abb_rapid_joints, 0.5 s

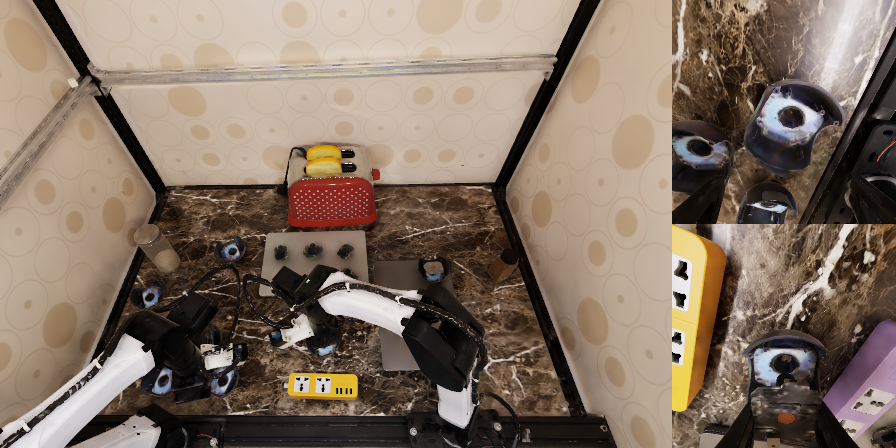R joints 56 105 78 -62 1 -52, 201 -28 74, 2 2 -100, 96 28 3, 41. L joints -31 60 41 -70 0 52, 124 241 83, 0 1 -100, -99 -17 0, 92. Camera -110 -72 903, 61 0 -79, -4 -100 -3
T_ROB_R: MoveAbsJ [55.7,105.3,78.2,-61.6,0.7,-52.0], vmax, fine, tool0;
T_ROB_R: g_MoveTo 41.3;
T_ROB_L: MoveAbsJ [-30.7,60.1,40.6,-69.9,-0.1,52.0], vmax, fine, tool0;
T_ROB_L: g_MoveTo 92.2;

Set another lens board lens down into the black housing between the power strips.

T_ROB_R: MoveAbsJ [55.7,107.4,78.3,-60.5,-0.1,-52.5], vmax, fine, tool0;
T_ROB_R: g_MoveTo 30.6;
T_ROB_L: MoveAbsJ [-30.6,60.0,40.5,-70.4,-0.1,52.0], vmax, fine, tool0;
T_ROB_L: g_MoveTo 92.5;
